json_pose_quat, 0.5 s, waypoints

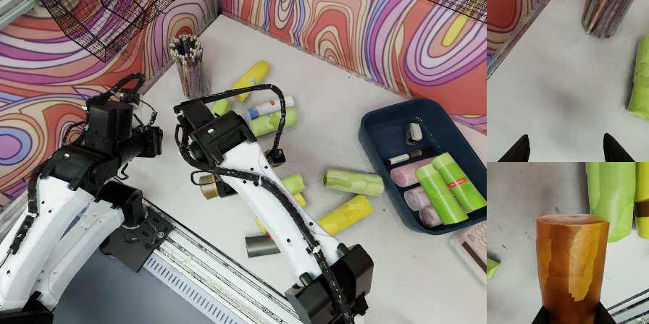R 194 128 121, 12 2 -99, -66 -74 -9, 34. L 179 378 114, 60 33 -73, 49 -87 1, 60. Camera 42 -5 699, 32 22 -92, 55 -84 -1
{"right": {"position": [0.194, 0.128, 0.121], "rotation": [0.030, -0.932, 0.359, -0.052], "gripper": 0.034}, "left": {"position": [0.179, 0.378, 0.114], "rotation": [0.088, -0.900, -0.238, -0.354], "gripper": 0.060}}

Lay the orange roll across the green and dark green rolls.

{"right": {"position": [0.203, 0.122, 0.131], "rotation": [0.049, -0.931, 0.359, -0.053], "gripper": 0.000}, "left": {"position": [0.179, 0.377, 0.114], "gripper": 0.061}}
